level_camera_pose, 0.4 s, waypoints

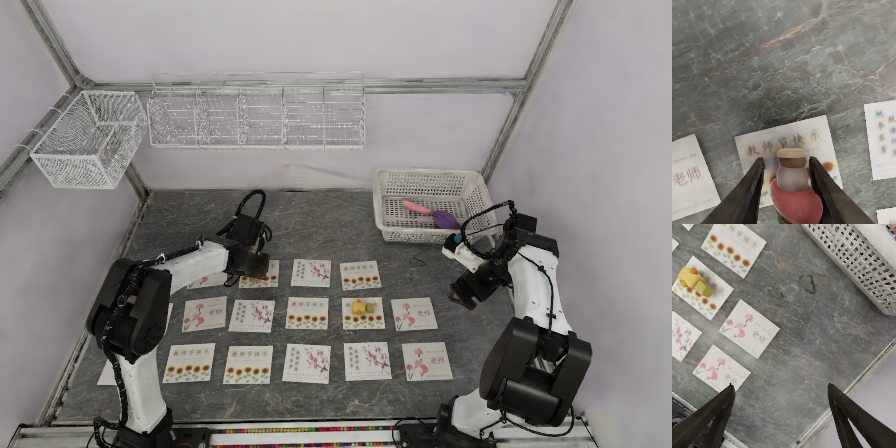R 312 741 413, -23 94 25, 75 1 66, 91. L -216 854 533, 8 91 41, 98 0 -19, 46. Camera 883, 1 78 63, 100 -1 0
R578685353477594525575501566091 L446713383508591541598500481046

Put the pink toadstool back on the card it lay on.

R578685353477594525575501566092 L446715382508592539598499482047
